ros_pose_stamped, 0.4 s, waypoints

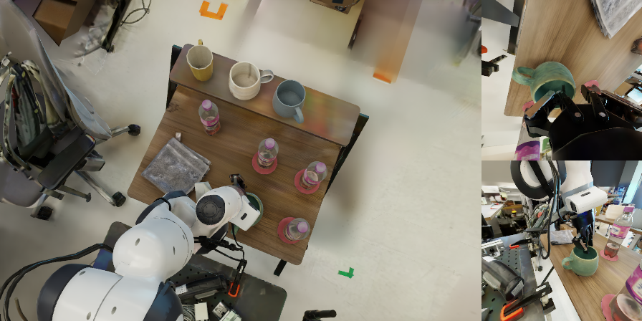R 561 -30 83, 31 -12 -94, 84 49 22, 44. Camera 391 -90 1264, 22 10 -97, 40 -91 0
pose: {position: {x: 0.5612, y: -0.0297, z: 0.0826}, orientation: {x: 0.504, y: 0.847, z: 0.029, w: 0.167}}
gripper: {position: 0.0439}

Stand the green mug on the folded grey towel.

pose: {position: {x: 0.5636, y: -0.0304, z: 0.0775}, orientation: {x: 0.506, y: 0.846, z: 0.028, w: 0.168}}
gripper: {position: 0.0005}
